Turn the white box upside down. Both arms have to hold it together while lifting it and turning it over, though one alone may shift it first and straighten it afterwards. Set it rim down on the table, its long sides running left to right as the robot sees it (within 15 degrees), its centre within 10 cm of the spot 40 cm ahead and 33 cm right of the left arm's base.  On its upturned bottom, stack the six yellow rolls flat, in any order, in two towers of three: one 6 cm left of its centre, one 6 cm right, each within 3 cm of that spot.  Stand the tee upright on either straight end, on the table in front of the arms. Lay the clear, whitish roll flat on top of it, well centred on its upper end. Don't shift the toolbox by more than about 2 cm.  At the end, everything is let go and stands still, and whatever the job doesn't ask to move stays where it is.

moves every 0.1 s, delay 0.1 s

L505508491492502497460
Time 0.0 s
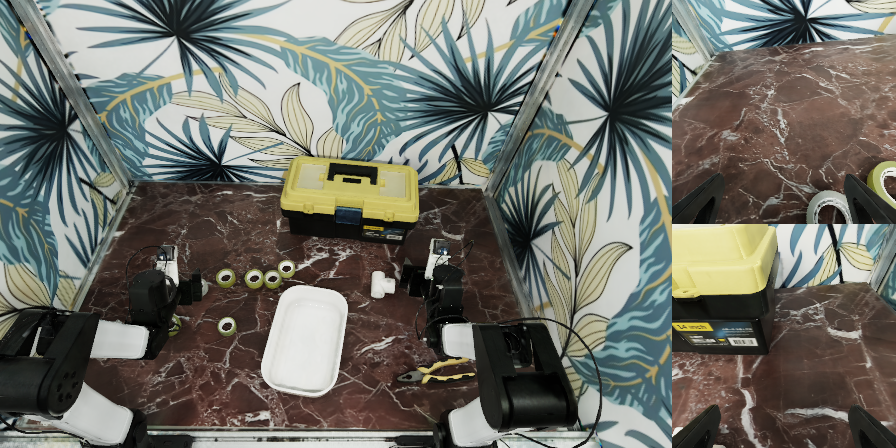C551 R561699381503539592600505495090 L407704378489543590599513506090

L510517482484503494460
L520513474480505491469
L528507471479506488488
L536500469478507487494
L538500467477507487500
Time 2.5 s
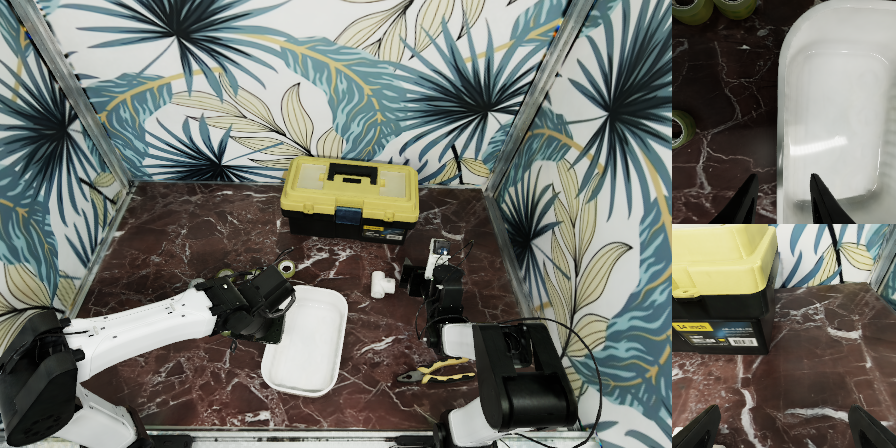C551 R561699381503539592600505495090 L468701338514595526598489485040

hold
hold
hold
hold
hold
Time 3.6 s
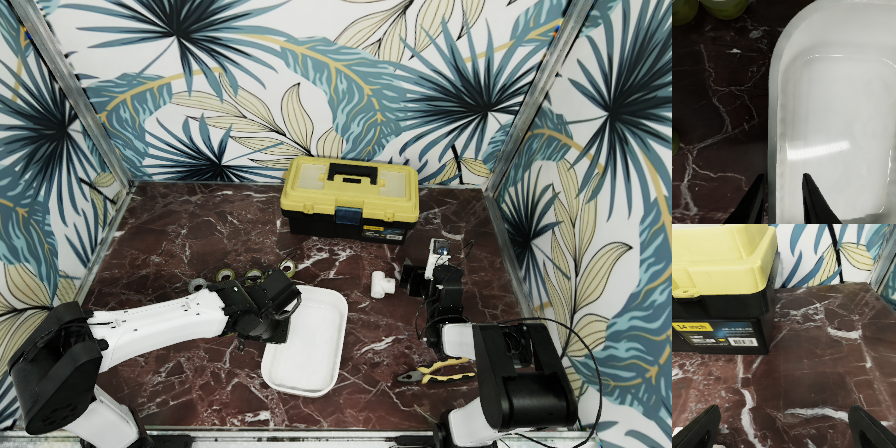C551 R561699381503539592600505495090 L470708340513595527598490485027

L497508501500501500491
L497506501500501500491
L496506501500501500491
L496506500500501500492
L501506504499516500494
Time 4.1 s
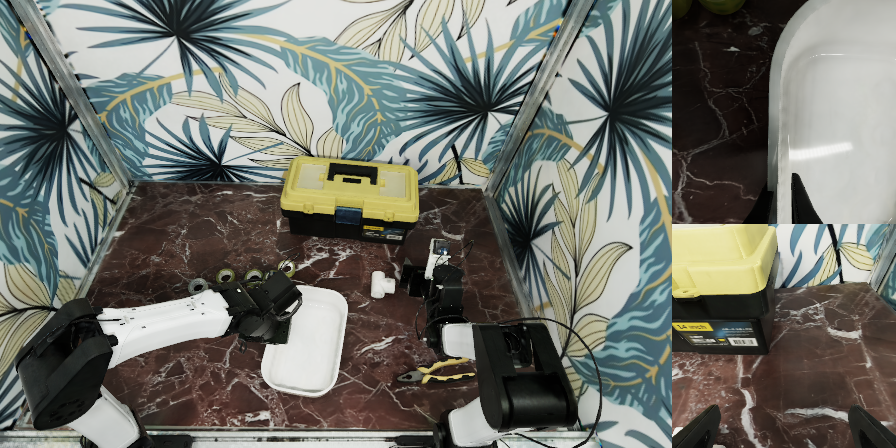C551 R561699381503539592600505495090 L471709340513596527599490486012

L506506508499531501495
L513505516499546500495
L519504522498557500500
L522506524498565501500
L524506522497569501500
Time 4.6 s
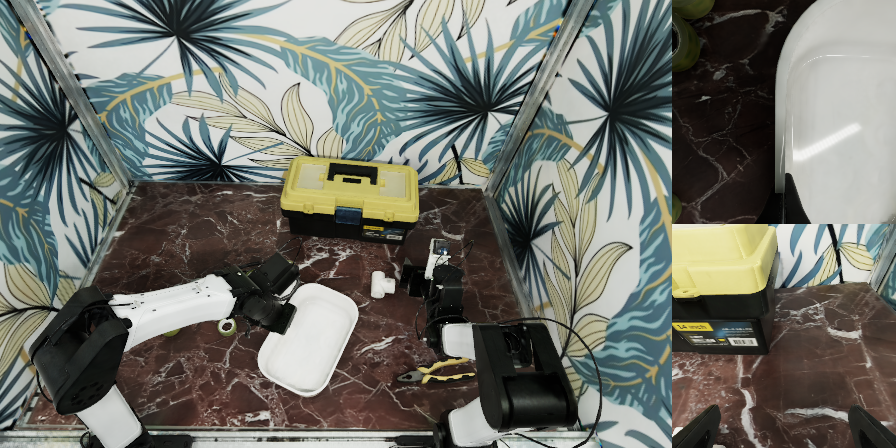C551 R561699381503539592600505495090 L475710349522596519587490451002

L528506523497566501500
L531505523498561501505
L533504521499554500500
L533503518499548500500
L524504508499541500500
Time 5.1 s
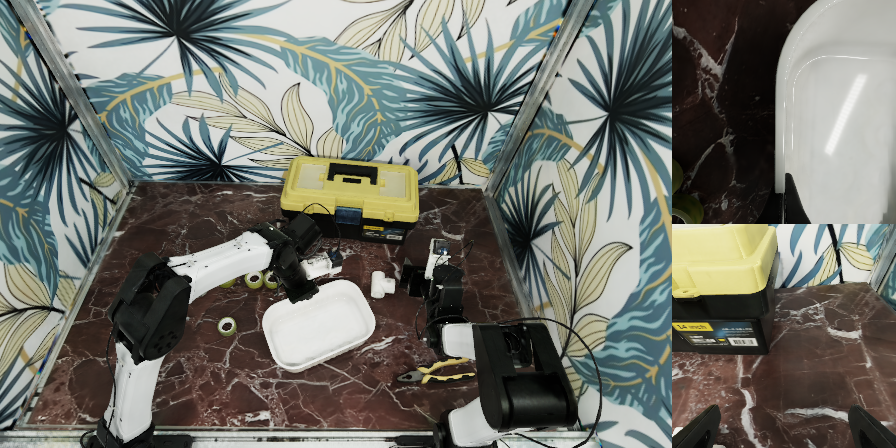C551 R561699381503539592600505495090 L489710363530595502541490409002

L516505501498535501500
L504506492497525501500
L499507490497517501500
L496507488497511501500
L497507491497507501500
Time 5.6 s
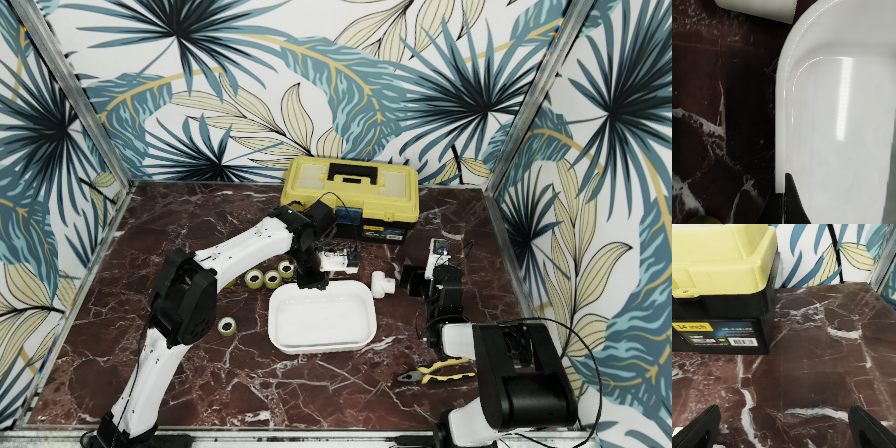C551 R561699381503539592600505495090 L498709369530595494507491401002

L497507492497505501500
L497507493497504501500
L498507494497503501500
L498506495498502501500
L499506496
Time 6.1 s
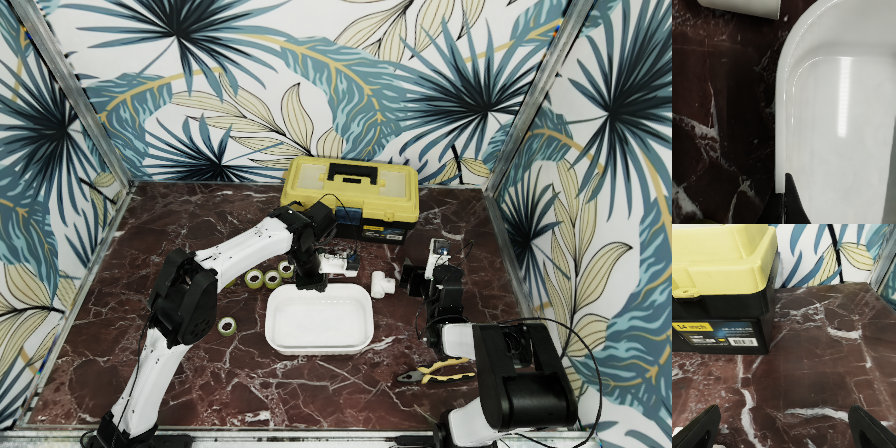C551 R561699381503539592600505495090 L498709368529595492502491400002

L499505498
L499505498
L499504498
L499504499
L499503500
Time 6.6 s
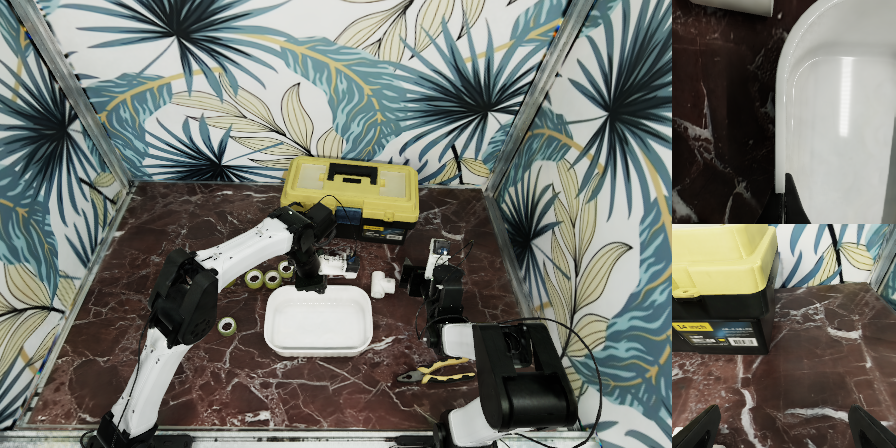C551 R561699381503539592600505495090 L497710367529595490501489401002

L499503500
R494508491492490492460 L493487499499501501528
R487517482483480484460 L487471498498502501528
R479512474481467476460 L491459505503503494517
R475503471482459472460 L500448515510504485500
R471495469486450471460 L496444513518507476500
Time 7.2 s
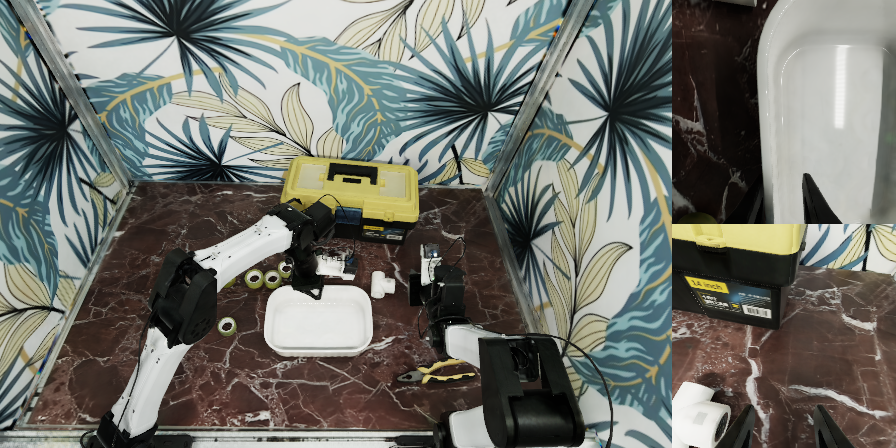C551 R558702376493551586599491514031 L495708365526596486496487401029

R467494466488444471478 L493436508524511468500
R464494462493437473500 L487431502532514462500
R462493458497432475500 L487429503538517459500
R461490457506429480500 L483437499544518460500
R460487458512427485500 L481443498548519461500
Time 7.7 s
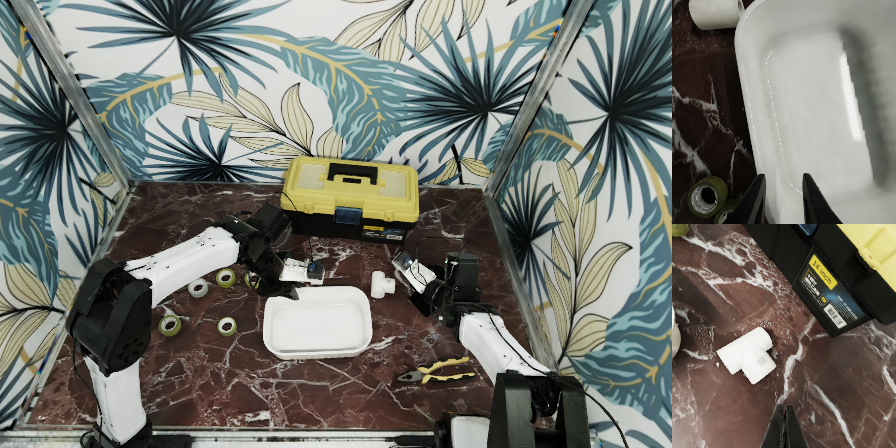C551 R549698369466565568567466566000 L484699360547588497484505401029

R460488461521429491500 L478455495550519466500
R460490465527432497500 L477461495552517469500
R463507465524443505500 L479481495543512476500
R465518466520454510500 L480497493534508482500
R473527469512470509500 L488508498522505487500
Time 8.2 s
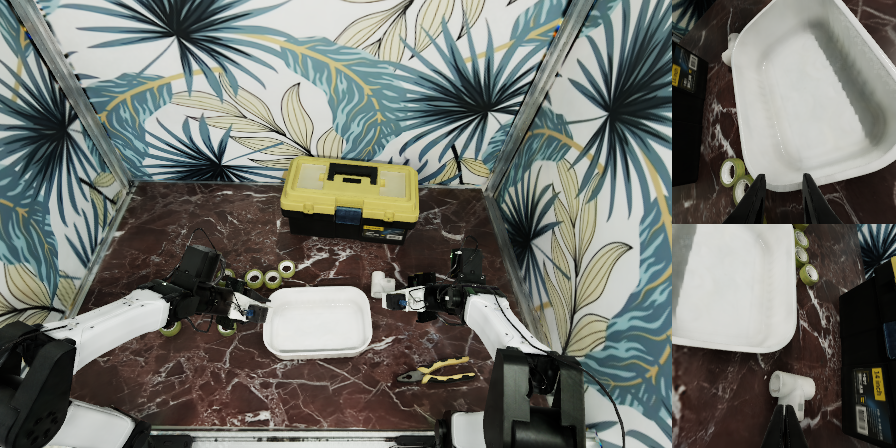C551 R537696359432562538495444583000 L468698350573566520477550417029

R479532471506483506500 L493514501514503491500
R486524482504491504500 L501505508512502492500
R490517492504494504500 L504500511511502492500
R493507499503496504500 L506488514511501492500
R494502498502497504500 L506480515510501492500
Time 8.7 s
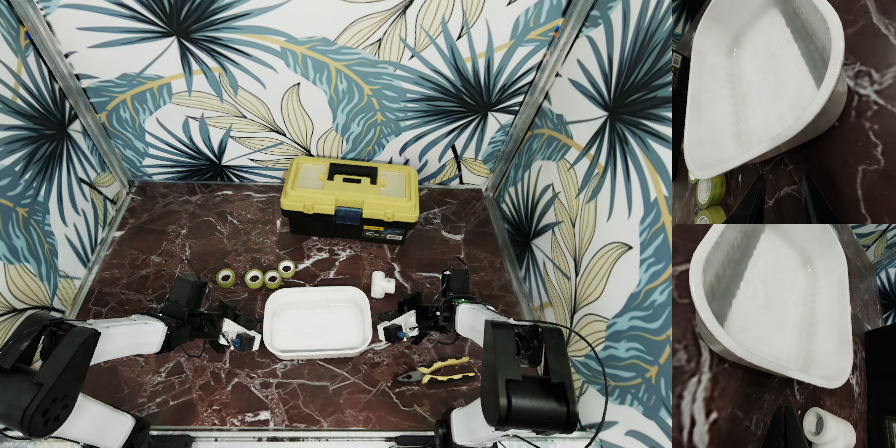C551 R531709351422557526479437575000 L462712345576561523476558422029

R494498496500497504500 L506477513509500493500
R494499493499498504500 L505479511507500493500
R494499492497498504500 L505480510506500493500
R494499492497498504500 L504481509506500494500
R495499494497498504500 L504483507504500495500
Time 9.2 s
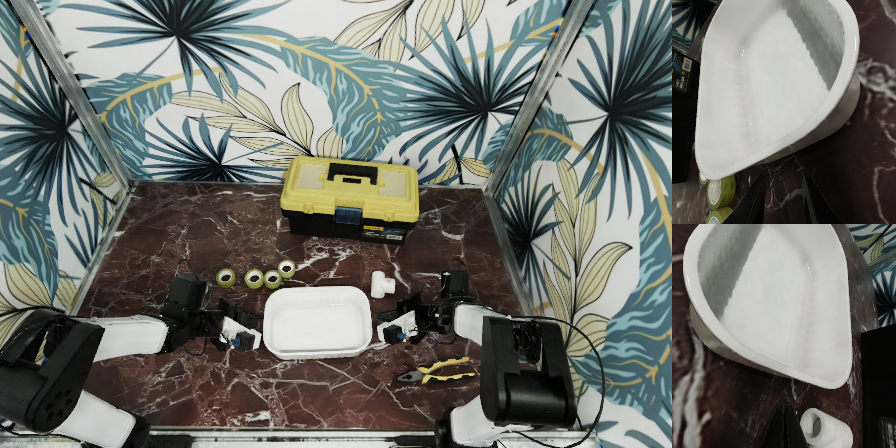C551 R530709352421555528479434572000 L462711346577558525477562425029

R497500494497499503500 L503486506503499496500
R498501495497499501500 L502489504502499497500
R499501497 L501493504
R500501498 L500497502
hold
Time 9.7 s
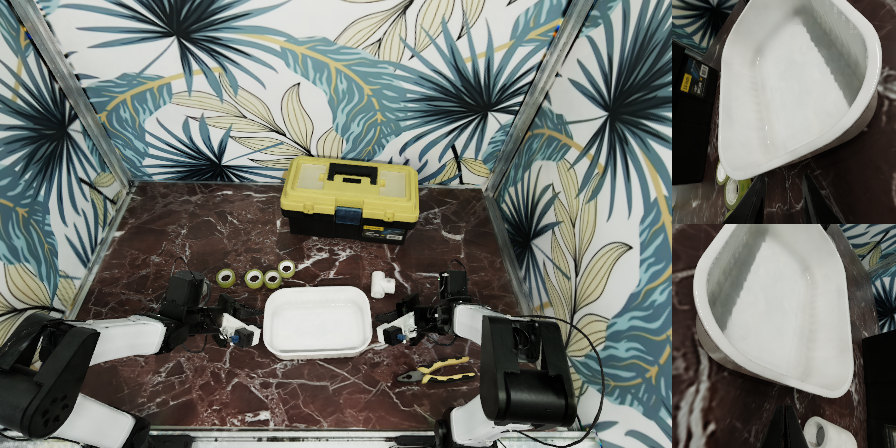C551 R529709350419553525480435574000 L463707348580554527480566427029

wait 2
R501500502
R501499502
R501499502
R501499502
R501499503
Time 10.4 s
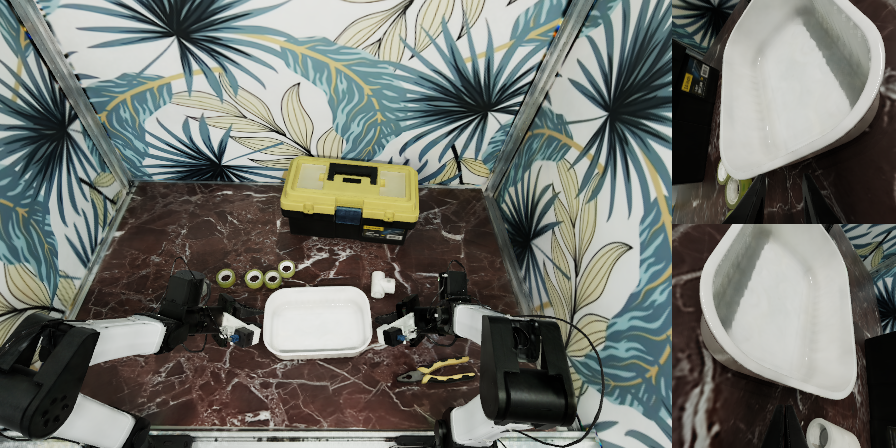C551 R529709349419554524479436574000 L463707348580554527481566427029

R501499503
R501499502
hold
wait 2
R488497499497499504500 L509495497501498498471
R476494498494498508500 L519489494503496495471
